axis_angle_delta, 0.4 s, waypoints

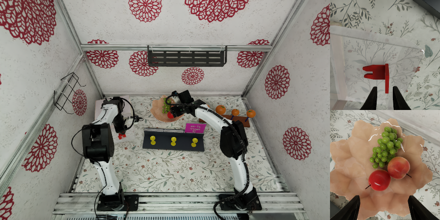R 512 -6 124, 55 33 -77, 52 -86 0, 71. L 374 333 82, 0 0 -100, -91 -41 0, 22. Camera -115 75 894, 63 -1 -78, 0 -100 0

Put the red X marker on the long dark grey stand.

right position: 0.0 0.0 0.0; rotation: -0.38 0.57 -0.73 0.2; gripper: 7.2
left position: -0.1 0.1 -3.9; rotation: 0.58 -0.77 0.27 0.1; gripper: 2.2
